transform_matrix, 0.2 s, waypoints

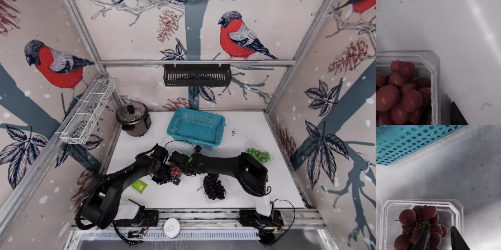R 281 65 61, 60 6 -80, -45 -80 -40, 23. L 190 166 35, 4 -33 -94, -85 48 -20, 19. Camera -126 53 880, 64 0 -77, 0 -100 0
right matrix: 0.665 -0.451 0.596 0.281 -0.597 -0.800 0.061 0.065 0.449 -0.396 -0.801 0.061; gripper: 0.023
left matrix: -0.521 -0.853 0.037 0.190 -0.813 0.483 -0.325 0.166 0.260 -0.199 -0.945 0.035; gripper: 0.019

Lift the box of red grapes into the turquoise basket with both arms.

right matrix: 0.687 -0.458 0.564 0.275 -0.561 -0.828 0.012 0.053 0.462 -0.324 -0.826 0.042; gripper: 0.024
left matrix: -0.523 -0.852 0.037 0.191 -0.811 0.483 -0.330 0.164 0.263 -0.203 -0.943 0.037; gripper: 0.020
